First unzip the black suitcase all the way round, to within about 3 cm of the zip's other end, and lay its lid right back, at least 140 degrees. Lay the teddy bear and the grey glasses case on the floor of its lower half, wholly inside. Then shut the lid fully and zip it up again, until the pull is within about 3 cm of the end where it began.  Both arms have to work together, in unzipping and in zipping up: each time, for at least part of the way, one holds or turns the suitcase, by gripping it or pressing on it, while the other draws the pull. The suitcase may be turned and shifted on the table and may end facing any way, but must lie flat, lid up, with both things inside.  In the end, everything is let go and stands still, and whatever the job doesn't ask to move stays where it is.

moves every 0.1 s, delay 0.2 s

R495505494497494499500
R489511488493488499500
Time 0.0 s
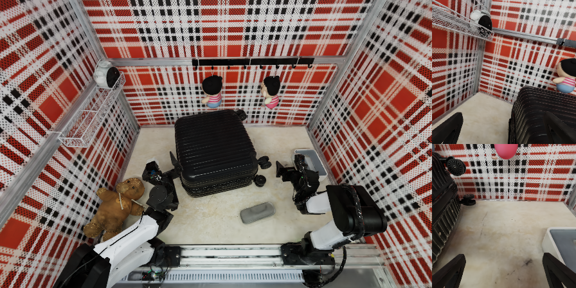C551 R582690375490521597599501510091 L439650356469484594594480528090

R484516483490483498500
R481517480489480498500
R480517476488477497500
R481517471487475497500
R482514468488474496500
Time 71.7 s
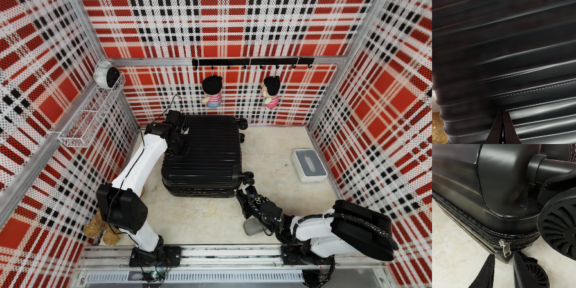C551 R520693335442529577580499560023 L458665372508593536596502474000

L496532474481499503500
R498501502 L495532474481499503500
R496500504501499500500 L495532474481499503500
R495500505 L496532474481499503500
R493500506 L496532474481499503500
R491498507501498502500 L495532474481499503500
R490495507502498503500 L495532474481499503500
R489494508502498503500 L496532474481499503500
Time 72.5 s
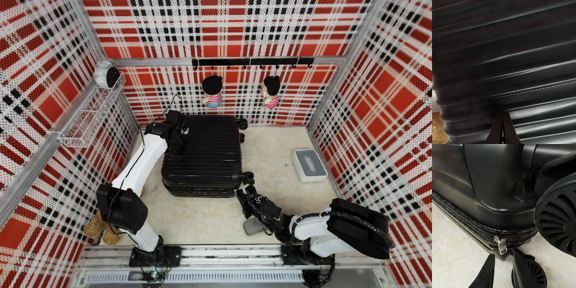C551 R521696337444531577581499559023 L458665372508593536596502474000

R489493508503498503500 L496532474481499503500
R489493508503498503500 L496532474481499503500
R490494506503498502500 L496532474481499503500
R490494505502498502500 L495532474481499503500
R490493505502498502500 L495532474481499503500
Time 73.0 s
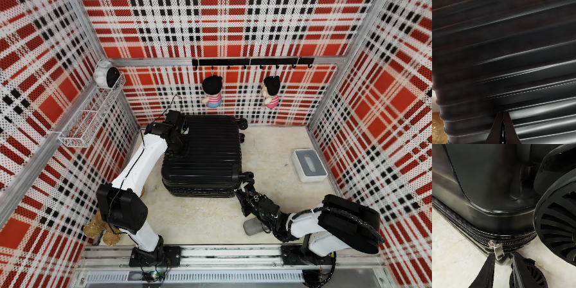C551 R520697339445531577581499559023 L458665372508593536596502474000

R490494505502498502500 L496532474481499503500
R490495505502498502500 L496532474481499503500
R490496505502498501500 L496532474481499503500
R490495505502498502500 L496532474481499503500
R490494505502498502500 L495532474481499503500
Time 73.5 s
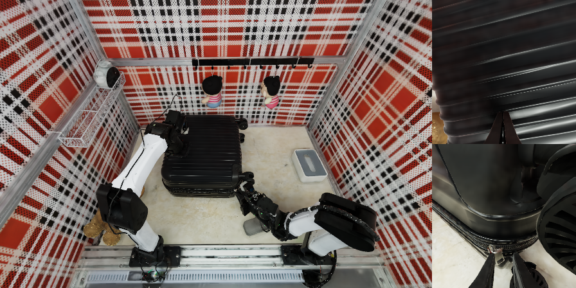C551 R519697340445532577581499559023 L458665372508593536596502474000

R490495505502498502500 L495532474481499503500
R490495505502498502500 L496532474481499503500
R490495505502498502500 L496532474481499503500
R490494505503498502500 L495532474481499503500
R490494505503498502500 L495532474481499503500
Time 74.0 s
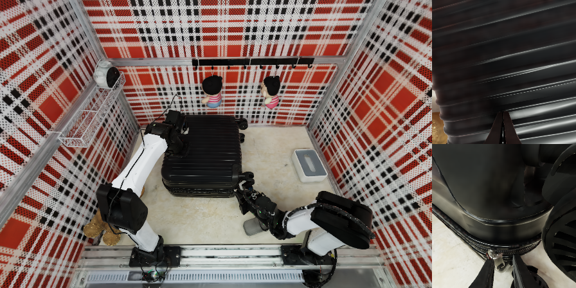C551 R519697341445532577581499559023 L458665372508593536596502474000

R490495505502498502500 L496532474481499503500
R491494505502498502500 L496532474481499503500
R492494503502498502500 L495532474481499503500
R500500500500500500500 L495532474481499503500
L495532474481499503500
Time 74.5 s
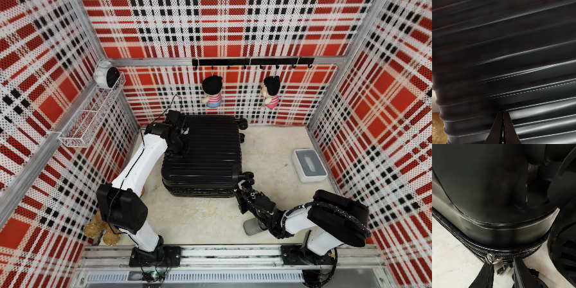C551 R518698342445532577581499559023 L458665372508593536596502474000

R500500499 L496532474481499503500
L496532474481499503500
R500494495501498501500 L495532474481499503500
R501487492502497502500 L495532474481499503500
R500488492502497502500 L496532474481499503500
R498493495502497501500 L496532474481499503500
R498501497 L496532474481499503500
R497503497 L495532474481499503500
R497502497 L496532474481499503500
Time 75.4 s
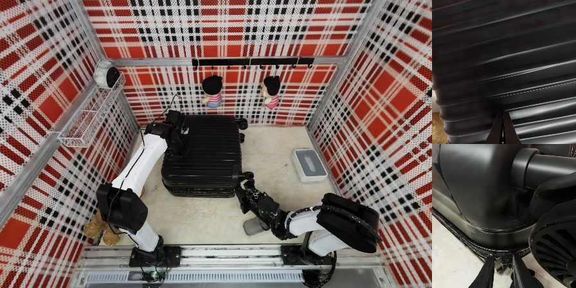C551 R519694341444528578581500559023 L458665372508593536596502474000

R497502497 L496532474481499503500
R497502497 L495532474481499503500
R498502498 L495532474481499503500
R498501498 L496532474481499503500
R498501499 L496532474481499503500
L495532474481499503500
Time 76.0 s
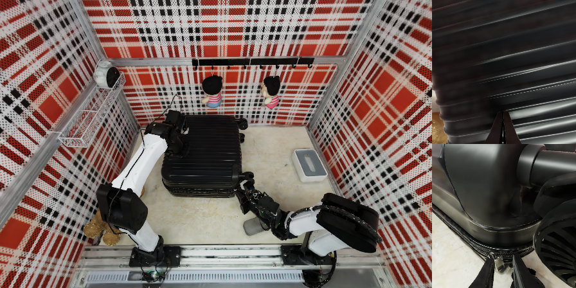C551 R519695341443529577580499560023 L458665372508593536596502474000

L495532474481499503500
R499498500 L496532474481499503500
R499497500 L496532474481499503500
R500498500 L495532474481499503500
L495532474481499503500
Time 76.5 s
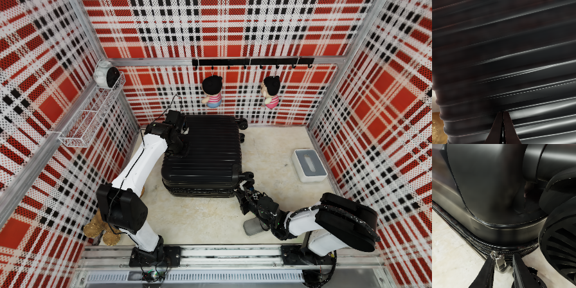C551 R519695340442529576580499560023 L458665372508593536596502474000

L495532474481499503500
R500499500500501501477 L496532474481499503500
R501499500500501501477 L496532474481499503500
R500499501500501501491 L496532474481499503500
R500499500500500501493 L495532474481499503500
R500499501500500501493 L496532474481499503500
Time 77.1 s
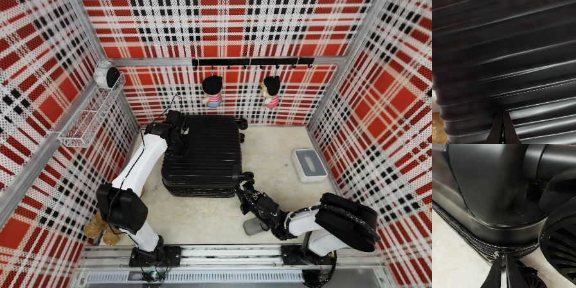C551 R519695340443529576580499560008 L458665372508593536596502474000

R500499500500500500493 L496532474481499503500
L495532474481499503500
L496532474481499503500
L496532474481499503500
L496532474481499503500
L495532474481499503500
L495532474481499503500
L495532474481499503500
L496532474481499503500
R494497498501497501493 L496532474481499503500
R488496496501494502493 L496532474481499503500
R489495500503501503493 L495532474481499503500
R491495504504508504493 L495532474481499503500
R490496505505511504493 L496532474481499503500
R492496505505513503493 L496532474481499503500
R495498505504515502493 L495532474481499503500
R498500505503517501493 L495532474481499503500
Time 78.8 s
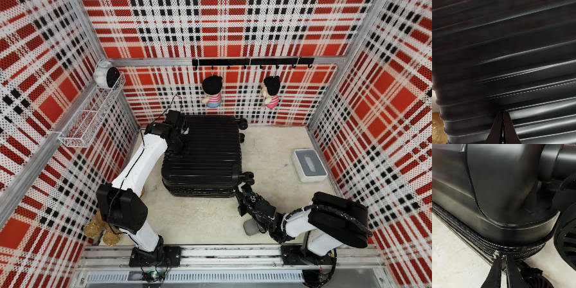C551 R516695339446525580583499556008 L458665372508593536596502474000

R501502505503520500493 L496532474481499503500
R504503506502522499493 L496532474481499503500
R505504508502524498493 L496532474481499503500
R504505509501524497493 L495532474481499503500
R501505510501524497493 L495532474481499503500
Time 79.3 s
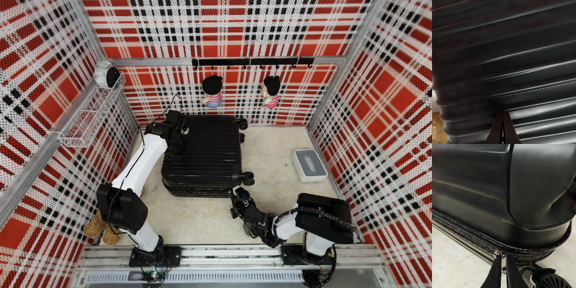C551 R511695337458523588590499544008 L458665372508593536596502474000

R499505510501522497493 L496532474481499503500
R495505508501519497493 L496532474481499503500
R497505506501518497493 L496532474481499503500
R498505506500517497493 L496532474481499503500
R497505506500516497493 L496532474481499503500
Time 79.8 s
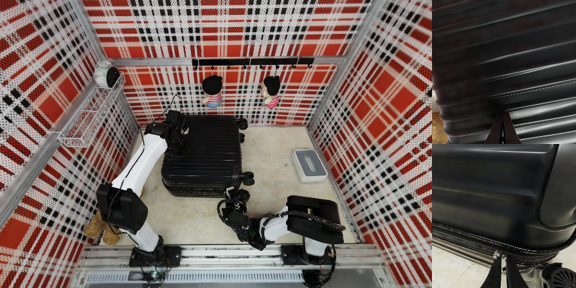C551 R505695337473523594596499528008 L458665372508593536596502474000

R497504506500513497493 L495532474481499503500
R497504506501510498493 L496532474481499503500
R498504507501508498493 L496532474481499503500
R498504507501507498493 L496532474481499503500
R499503506501506498493 L495532474481499503500
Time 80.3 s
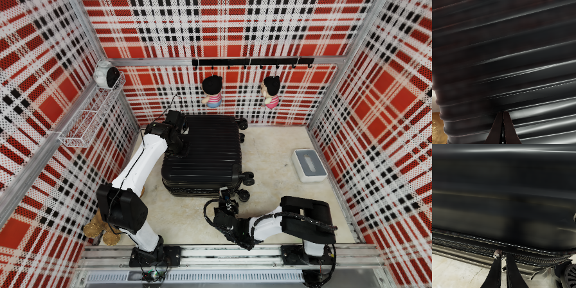C551 R501695337482524595598499519008 L458665372508593536596502474000

R498503506502505498493 L496532474481499503500
R497502506502505498493 L496532474481499503500
R495500506502505498493 L496532474481499503500
R495500505502505498493 L495532474481499503500
R497500505502504498493 L495532474481499503500
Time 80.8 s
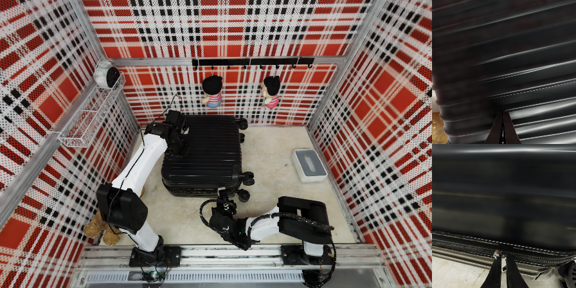C551 R499695337484523596599499517008 L458665372508593536596502474000

R498500505502503499493 L496532474481499503500
R499500505502503499493 L496532474481499503500
R499500505502503498493 L496532474481499503500
R500500500500500500493 L496532474481499503500
L496532474481499503500
L495532474481499503500
L495532474481499503500
L496532474481499503500
L496532474481499503500
L496532474481499503500
L495532474481499503500
L496532474481499503500
L496532474481499503500
L496532474481499503500
L496532474481499503500
R492501499500496500493 L496532474481499503500
R483502499499493500493 L496532474481499503500
R476504501499493499493 L496532474481499503500
R470505500499494499493 L495532474481499503500
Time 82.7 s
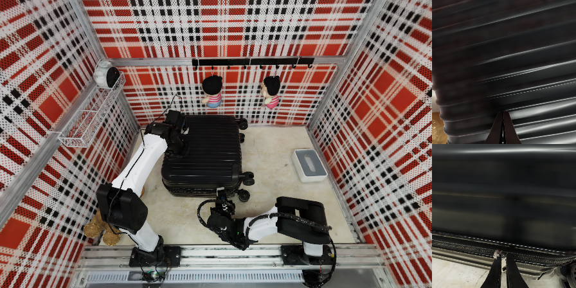C551 R498695337485523596599499516008 L458665372508593536596502474000

R461505499498495498493 L495532474481499503500
R457505498498495498493 L496532474481499503500
R454505497497495497493 L496532474481499503500
R453505496497495497493 L496532474481499503500
R453505497497495497493 L496532474481499503500
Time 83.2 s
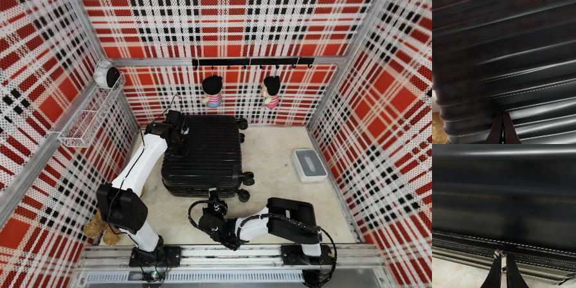C551 R487695337484522596599499517008 L458665372508593536596502474000

R452505497497495497493 L495532474481499503500
R453505497496494497493 L495532474481499503500
R453506496496494497493 L496532474481499503500
R454503496496493498493 L496532474481499503500
R453499496495491499493 L496532474481499503500
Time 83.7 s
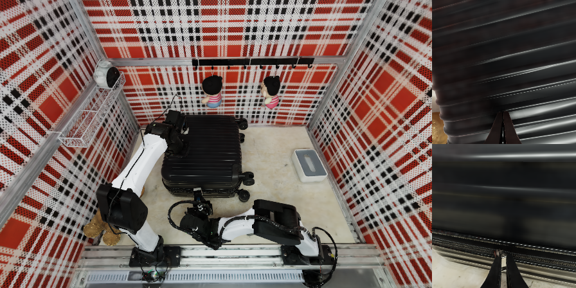C551 R472695338485522597599499515008 L458665372508593536596502474000

R453495496500488500493 L496532474481499503500
R455492496503487502493 L495532474481499503500
R462491495504487502493 L495532474481499503500
R463493494504486501493 L496532474481499503500
R464496493504486500493 L496532474481499503500
